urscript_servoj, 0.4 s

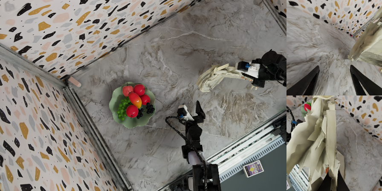R joints 30 95 111 -72 -10 -15, 330 -87 311, 42 40 -82, 74 -68 4, 4. L joints -28 93 16 58 6 -34, 324 118 83, 79 -52 -31, -29 -78 56, 72. Camera 335 385 1430, 11 -7 -99, -50 -86 0
servoj([0.5154, 1.6613, 1.9287, -1.2516, -0.1674, -0.2699]) # right
rq_move(245) # right
servoj([-0.4860, 1.6266, 0.2781, 1.0101, 0.0972, -0.5891]) # left
rq_move(55) # left

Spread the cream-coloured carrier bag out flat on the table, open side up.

servoj([0.5432, 1.6249, 1.9884, -1.2738, -0.1048, -0.1187]) # right
rq_move(255) # right
servoj([-0.5305, 1.7772, 0.3470, 1.1922, 0.2230, -0.6866]) # left
rq_move(59) # left
